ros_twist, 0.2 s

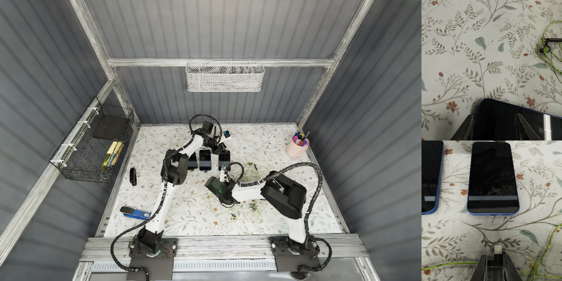R 316 -24 22, 77 -9 -63, -7 -100 5, 18. L 504 -37 45, 5 -77 -64, -97 -18 13, 44. Camera -117 54 894, 63 0 -77, -1 -100 -1

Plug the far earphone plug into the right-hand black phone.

right_twist: {linear: {x: 0.017, y: -0.001, z: -0.006}, angular: {x: 0.00, y: 0.00, z: 0.00}}
right_gripper: {position: 0.000}
left_twist: {linear: {x: -0.005, y: -0.008, z: -0.035}, angular: {x: 0.01, y: -0.01, z: 0.00}}
left_gripper: {position: 0.044}
